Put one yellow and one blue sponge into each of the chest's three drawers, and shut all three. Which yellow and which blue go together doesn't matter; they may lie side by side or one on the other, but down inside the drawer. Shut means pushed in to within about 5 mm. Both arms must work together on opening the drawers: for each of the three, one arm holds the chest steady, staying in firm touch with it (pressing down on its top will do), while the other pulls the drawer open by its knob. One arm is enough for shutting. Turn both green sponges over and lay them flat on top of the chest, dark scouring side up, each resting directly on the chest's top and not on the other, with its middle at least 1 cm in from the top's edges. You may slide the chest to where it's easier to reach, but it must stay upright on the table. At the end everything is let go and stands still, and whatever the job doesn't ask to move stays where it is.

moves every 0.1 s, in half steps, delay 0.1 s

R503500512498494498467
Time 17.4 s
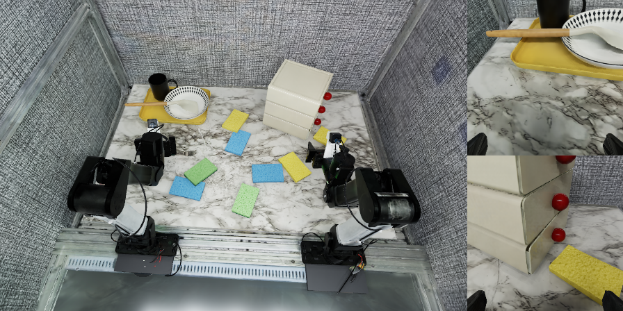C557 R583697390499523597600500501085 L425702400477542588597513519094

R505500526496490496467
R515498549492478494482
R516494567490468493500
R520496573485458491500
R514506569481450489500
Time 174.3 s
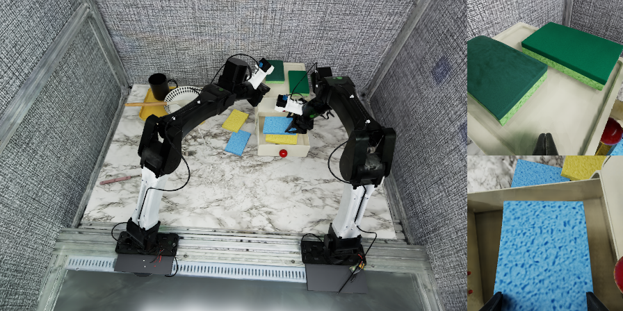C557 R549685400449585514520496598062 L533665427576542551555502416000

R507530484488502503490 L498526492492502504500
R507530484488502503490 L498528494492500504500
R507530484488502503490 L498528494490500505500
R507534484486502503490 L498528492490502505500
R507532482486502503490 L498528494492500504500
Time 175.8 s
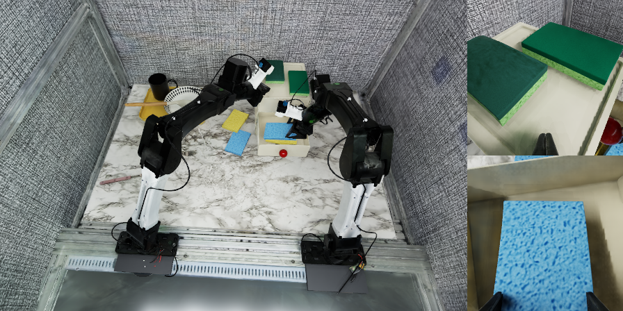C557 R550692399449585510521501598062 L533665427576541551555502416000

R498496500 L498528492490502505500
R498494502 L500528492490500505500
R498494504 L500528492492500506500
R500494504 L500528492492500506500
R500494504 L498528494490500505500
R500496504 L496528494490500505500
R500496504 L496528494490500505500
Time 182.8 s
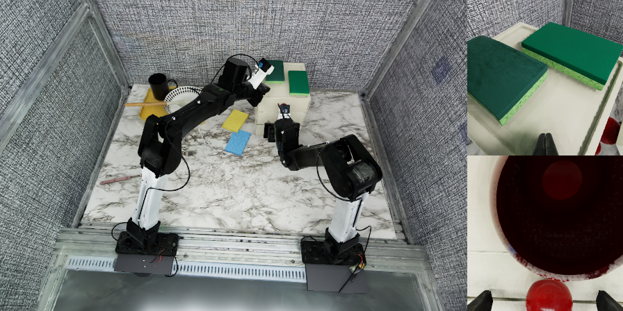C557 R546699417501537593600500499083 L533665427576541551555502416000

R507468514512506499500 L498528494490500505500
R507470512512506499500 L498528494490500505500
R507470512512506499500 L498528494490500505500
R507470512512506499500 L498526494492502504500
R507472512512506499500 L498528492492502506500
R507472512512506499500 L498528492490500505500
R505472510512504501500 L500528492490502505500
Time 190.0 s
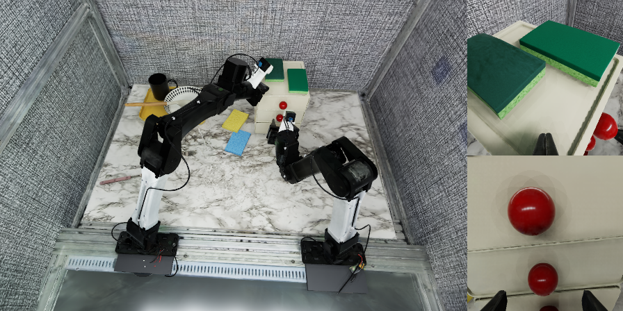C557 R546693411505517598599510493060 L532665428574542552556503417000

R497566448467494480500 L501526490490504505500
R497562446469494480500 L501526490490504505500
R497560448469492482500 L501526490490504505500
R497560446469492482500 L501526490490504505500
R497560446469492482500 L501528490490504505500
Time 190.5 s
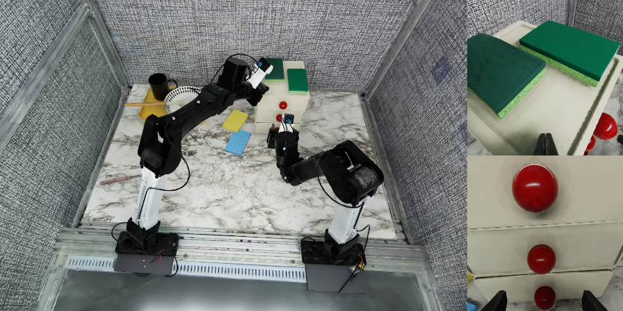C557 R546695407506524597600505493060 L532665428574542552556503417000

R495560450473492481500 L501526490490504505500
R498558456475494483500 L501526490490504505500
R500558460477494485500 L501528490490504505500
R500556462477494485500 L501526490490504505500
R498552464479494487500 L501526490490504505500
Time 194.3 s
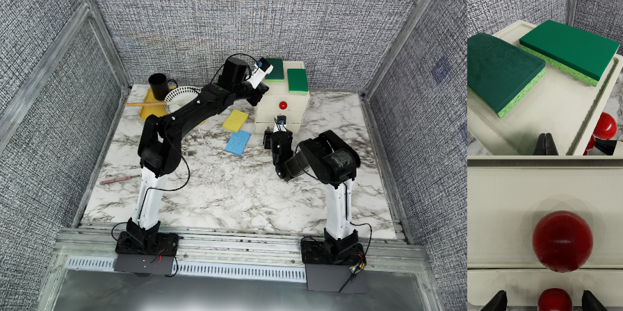C557 R544709417502528596600502497060 L532665428574542552556503417000

R512536505492502496500 L501528490490504505500
R512534503494502496500 L501526490490504505500
R514532503494502496500 L501526490492504504500
R514532503494502496500 L501526490492504504500
R512526503496502498500 L501526490490504505500
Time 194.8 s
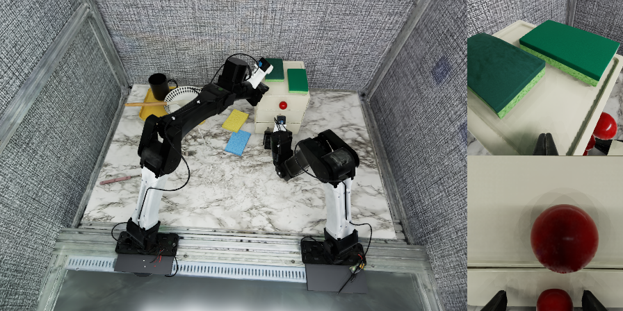C557 R545712418502530595600501497060 L532665428574542552556503417000

R506512504 L501526490490502505500
L501526490492502504500
R498496502 L501526490492504504500
R498496502 L501528490490504505500
L501526490490504505500
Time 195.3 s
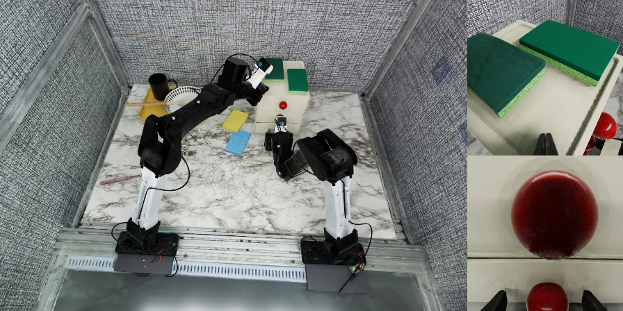C557 R545714418503531595600500497060 L532665428574542552556503417000

L501526490490502505500
L501526490492504504500
L501526490492504504500
L501526490490504505500
L501526490490502505500
R500500500500500500460 L501526490490504505500
R500500498500500500460 L501526490492504504500
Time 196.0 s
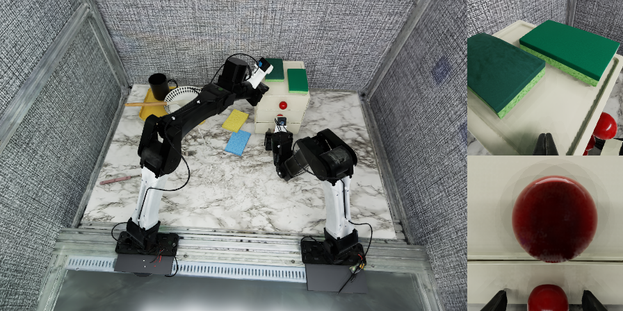C557 R546714418504531595600500496036 L532665428574542552556503417000

R500500500500500500460 L501526490490502505500
R494500498498498500470 L501528490492502504500
R496500498498500500470 L501528490492502504500
R496500498498500500470 L501526490492502504500
R497500480 L501526490492502504500
R496502462 L501528490492502504500
R495502434 L501528490492502504500
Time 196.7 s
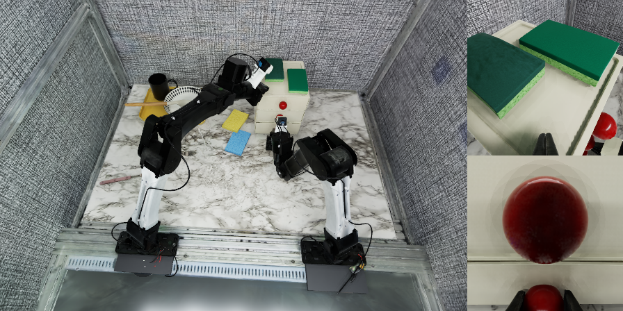C557 R546714418504530595600500496031 L532665428574542552556503417000

R493502410 L501526490492502504500
R493502400 L501526490492502504500
R493502398 L501526490492502504500
R494502424 L501528490492502504500
R492502422 L501528490492502504500
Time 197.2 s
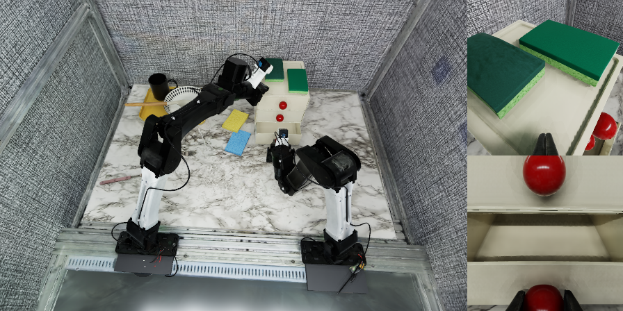C557 R546714401504530595600500496031 L532665428574542552556503417000

R492502424 L501526490492502504500
R492502426 L501528490492502504500
R495502434 L501526490492502504500
R495502444 L501528490492502504500
R495502446 L501526490492502504500
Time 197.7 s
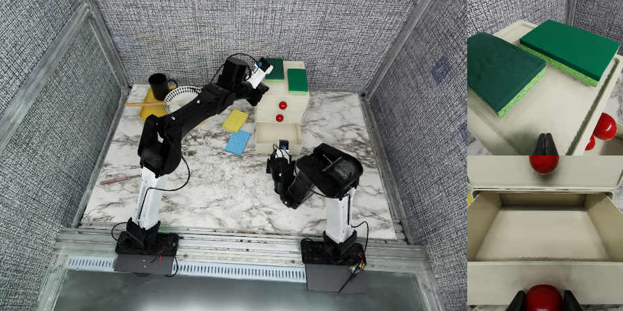C557 R545714390505530595600500495031 L532665428574542552556503417000

R495500452 L501528490492502504500
R498500466 L501526490492502504500
R498500470 L501526490492502504500
R499500472 L501526490492502504500
R496500468496496500490 L501528490492502504500
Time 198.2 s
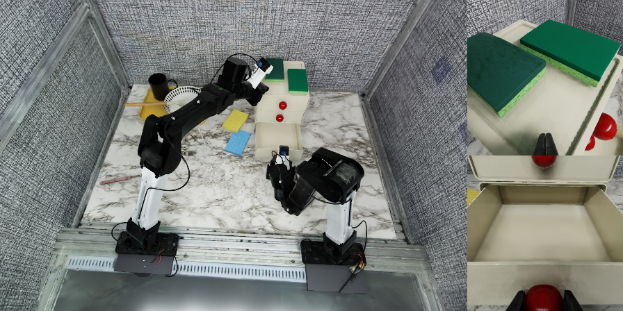C557 R545714385505530595600500494031 L532665428574542552556503417000

R496500468 L501526490492502504500
R498500468 L501526490492502504500
R498500470 L501526490492502504500
R499500476 L501528490492502504500
R499500482 L501528490492502504500
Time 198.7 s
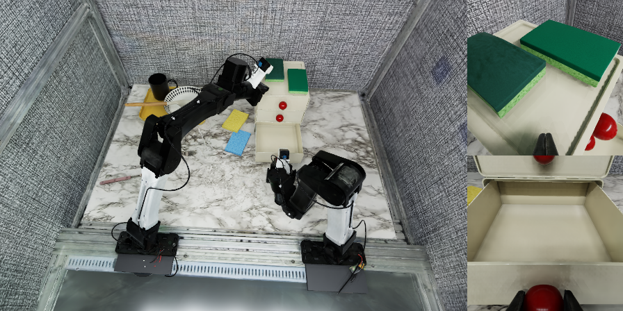C557 R544714381505530595600500494031 L532665428574542552556503417000

R499500486 L501528490492502504500
R499500486 L501528490492502504500
R499500490 L501528490492502504500
R498500494 L501528490492502504500
L502526492492502504500
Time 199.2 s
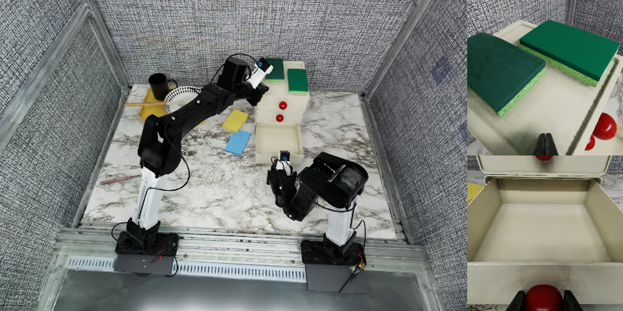C557 R545714380505531595600500495031 L532665427575542552556503417000

L502526492492502504500
L501526490492502504500
L501528490492502504500
L501528490492502504500
L501528490492502504500
L502528492492502504500
L502508492492502504500
L504490492492502504500
L502460492492502504500
L504432492494502502500
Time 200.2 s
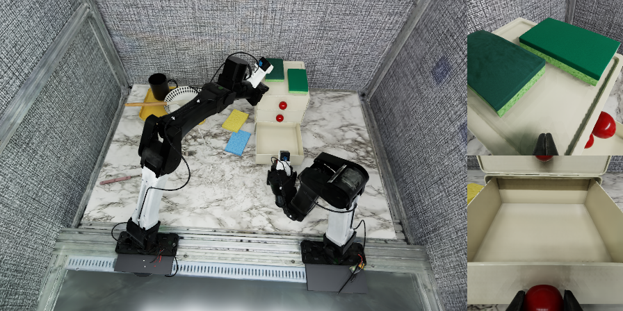C557 R545714380505531595600500495031 L531665427573546550556501417000

L504412492
L504392492506502494500
L506396496513502489500
L510396501519502485500
L514396507525504481500
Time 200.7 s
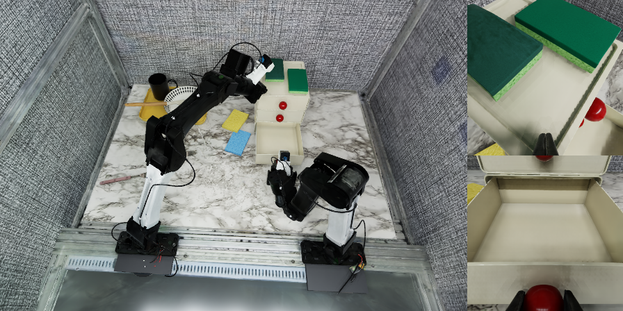C557 R545714380505531595600500495031 L529666424568559543557495418000

L517394511527502479500
L519394513529502478500
L519394513529504478500
L519396513529504478500
L521398517531502478500
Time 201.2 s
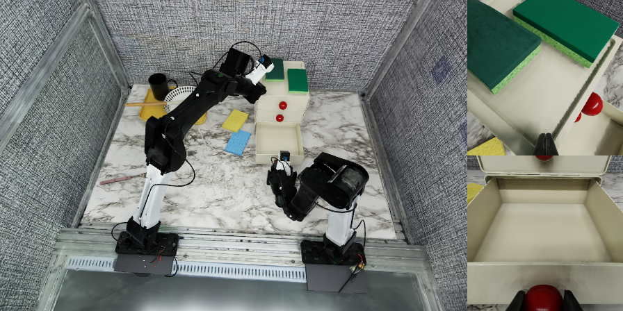C557 R545714380505531595600500495031 L529665424568560543557494418000

L519406517529502478500
L519416515527502481500
L515424515525502481500
L511432513521502483500
L507442510517500487500
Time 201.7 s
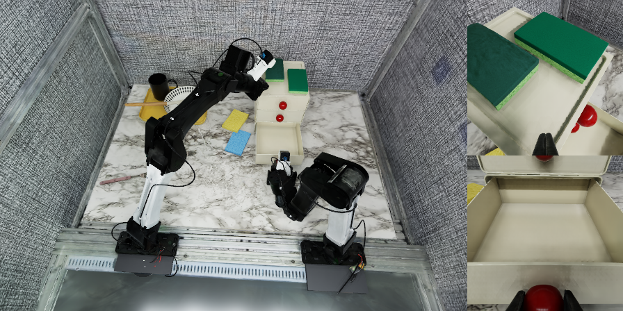C557 R545714380505531595600500495031 L531659425571553545555497417000

L502452506513500489500
L500460504512500493500
L498474502508500496500
L498492502
L498508502
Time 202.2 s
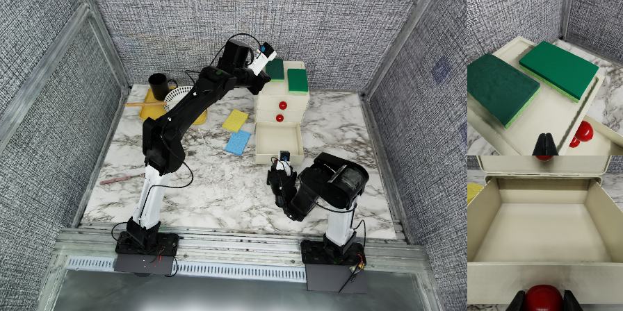C557 R545714380505531595600500495031 L532651426574546549555500416000

L500516502
L500516500
L500516500
L498516500
L498516500
L500516500
L500514500
L500514500
L500514500
L486526499492496506540
L474538495489494511540
L456552492485488515540
L439552491483484517540
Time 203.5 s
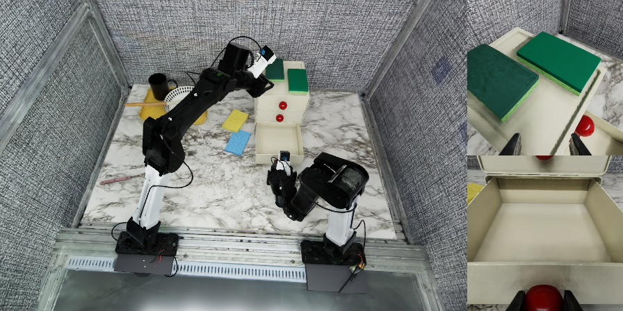C557 R544714380505531595600500495031 L531660424572553546555497417047

L430536494485482517540
L426528502487478517527
L426534504487476519511
L428546502483476521500
L432558504479474521500
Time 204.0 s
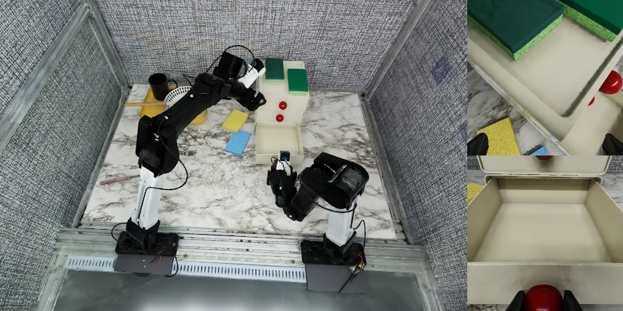C557 R544714380505531595600500495031 L518673423559568545564496423092

L432562510477472523500
L437562513479472521500
L441576521477470521500
L445590529475468523500
L450596533475468523500
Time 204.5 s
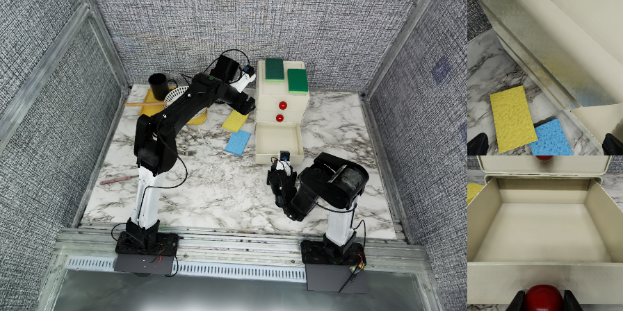C557 R544714380505531595600500495031 L510681425546577544573496432092

L454596534475468523500
L456584532477470521500
L460570532481472519500
L461562526485474517500
L465552516487478515500
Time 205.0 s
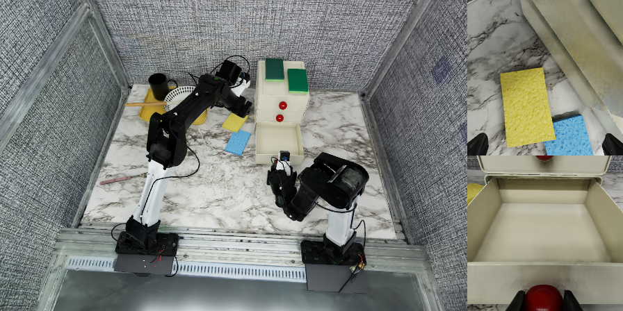C557 R544714380505531595600500495031 L505695430532586540582496442092

L469546512489482513500
L475542513491484511500
L477538515490484509500
L477540515490484509500
L475540513490486509500
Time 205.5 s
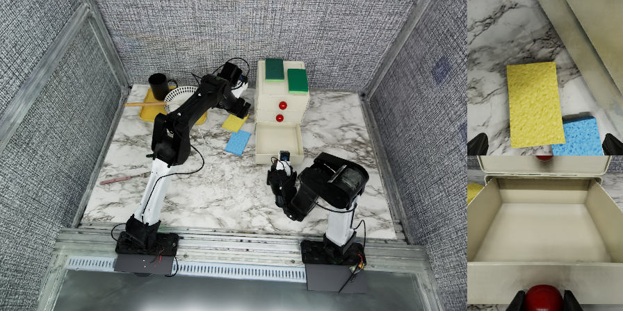C557 R544714380505531595600500495031 L503700432526589538585497447092

L474540509491486511500
L476540509493486510500
L478534509494488508500
L480528507494490506500
L482524507494490506500
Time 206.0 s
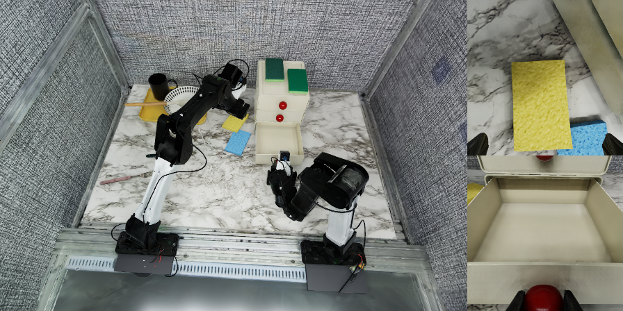C557 R544714380505531595600500495031 L502702433524590537586498449092

L482524505494490506500
L482524505494490506500
L482526503494492506500
L486522505496492504500
L490514503498494502500
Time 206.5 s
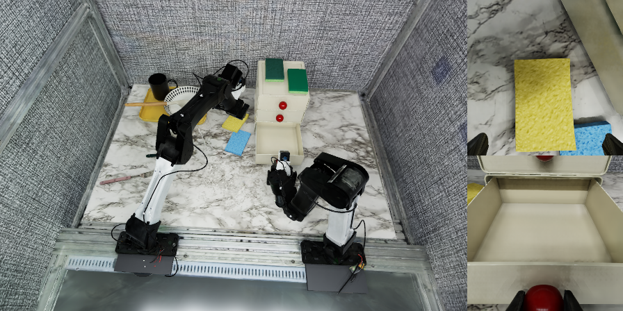C557 R544714380505531595600500495031 L500705433521591536587499452092

L496502502
hold
hold
hold
L504504500
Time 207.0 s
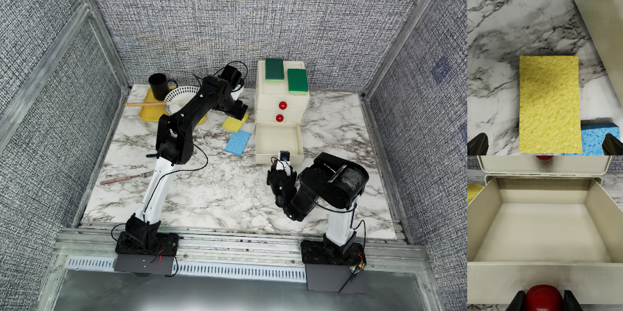C557 R544714380505531595600500495031 L500706434519591535588499453092

L504508500504500498500
L504520500508498494500
L506520498512498491500
L510496507519498487500
L521470523527498483500
L524448531527500483500
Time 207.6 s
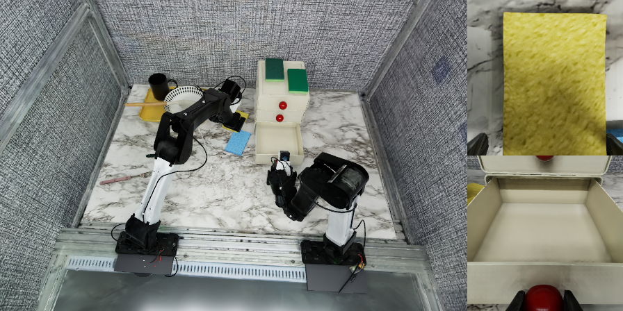C557 R544714380505531595600500495031 L497721429517593532589499455092

L524454529523500485500
L521464523519500489500
L517474515514500491500
L515476513512502493500
L515472513512502493500
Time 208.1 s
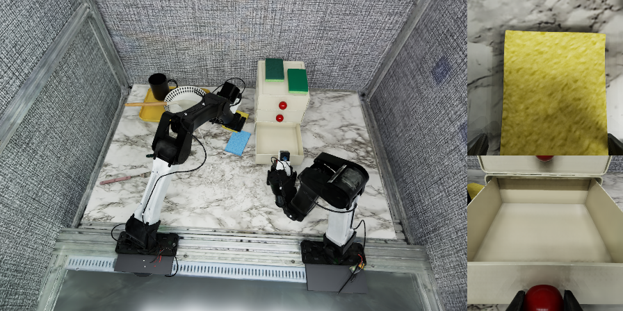C557 R544714380505531595600500495031 L499721432521590538590498456092

L513478509510502495500
L512486505508502496500
L510492505506502496500
L510496505506502496500
L510494505506502498500
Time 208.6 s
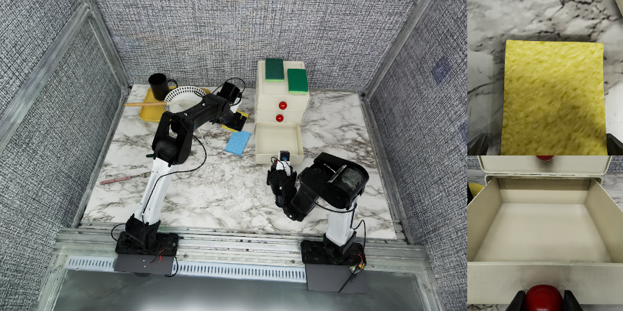C557 R544714380505531595600500495031 L500721434522589540590498456092

L510496501
L508496502
L508496500
L506496500
L508496500
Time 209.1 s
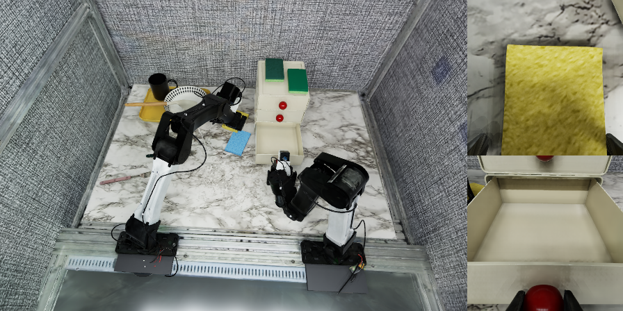C557 R544714380505531595600500495031 L500721434522589541590498456092

L506496500
L504492502
L504492500
L502492500
L502492500
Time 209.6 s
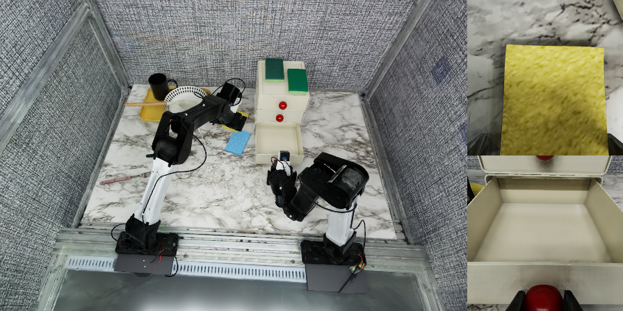C557 R544714380504531595600500495031 L500722434522588541590498456092

L504492500
L502492500
L502492500
L502492502
L500492502
L500492502
L500492502500500498460
L500492502500500498460
L500492502500500498460
L500492502500500498460
L500492502500500498460
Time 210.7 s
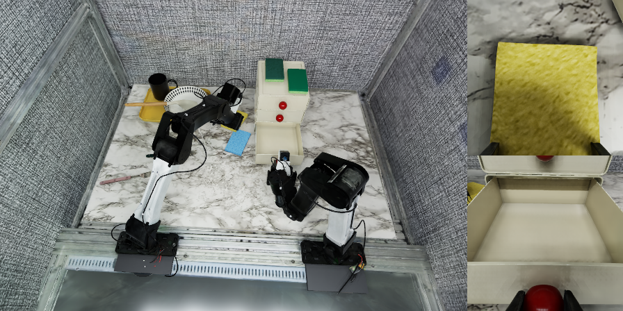C557 R544714380504531595600500495031 L500722434522588541590498456062

L500494502502500500460
L500476498
L498458496
L497426478496504500490
L496400462490506503490
L494386430482512505490
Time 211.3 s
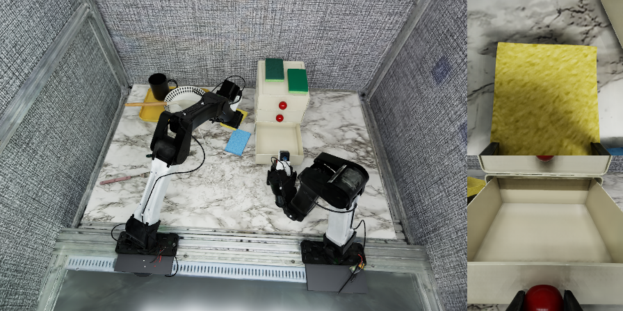C557 R544714380504531595600500495031 L499711432522589540589498455062

L495390402474518505490
L497408370464524508490
L500426356458528510490
L507454361458530510490
L511474371460530508490
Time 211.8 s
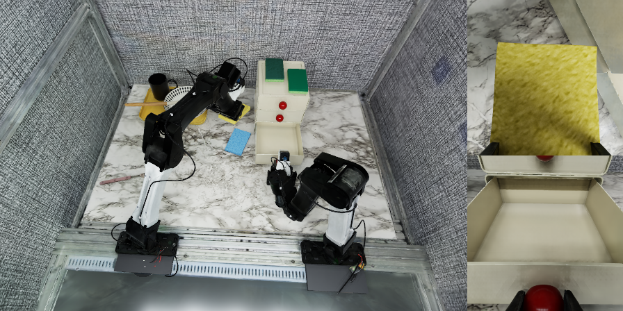C557 R544714380504531595600500495031 L500690415524593527584494446062

L514484383462528506490
L509492411470522504490
L524494421476526501490
L536496420478530497490
L546496421480534495490
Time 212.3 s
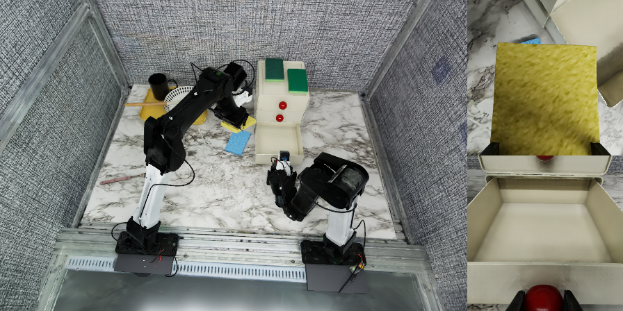C557 R544714380504531595600500495031 L504686399525596510575487435062

L564504429486540493490
L573514438489546491490
L558524457492538494490
L561542477498538494490
L566562495504540496490
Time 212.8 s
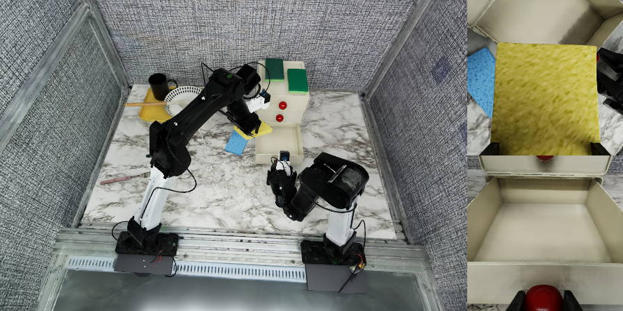C557 R544714380504531595600500495031 L517680389534594503556483419062

L573574512512544495490
L580574528520546493490
L582570538528546493490
L581564548534544490490
L575564556540540492490
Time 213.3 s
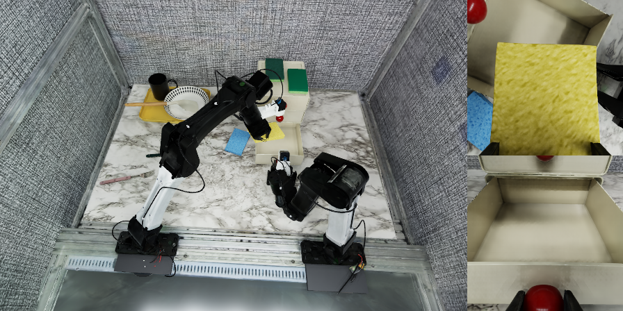C557 R544714380504531595600500495031 L529687392539592507533493406062

L573566564544538494490
L563580561538532496490
L555598553532528500490
L538622540520520503490
L526628531510512505490
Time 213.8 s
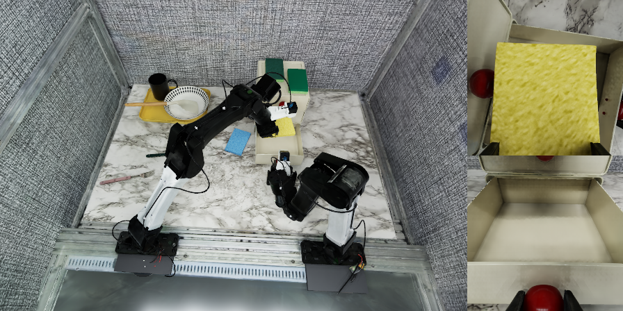C557 R544714380504531595600500495031 L539693402547586521516515402062

L517610521504508504490
L515600517502506502490
L511594513
L509592510
L506588508
